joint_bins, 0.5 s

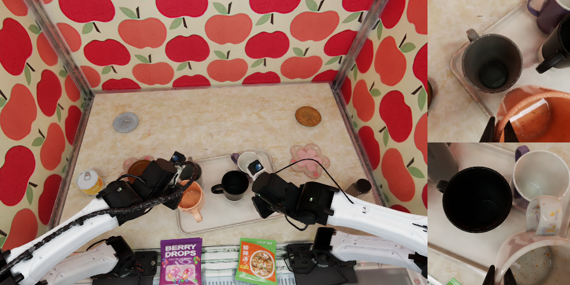R joints 61 54 41 -46 17 26, 158 -117 136, 49 28 -83, 50 -86 0, 10. L joints -48 54 42 -42 -7 -14, 189 126 147, 48 -35 -81, -53 -84 5, 9. Camera -135 20 890, 54 -1 -84, -4 -100 -2

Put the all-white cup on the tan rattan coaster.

57 119 129 130 94 71 0 185 88 123 94 148 161 0
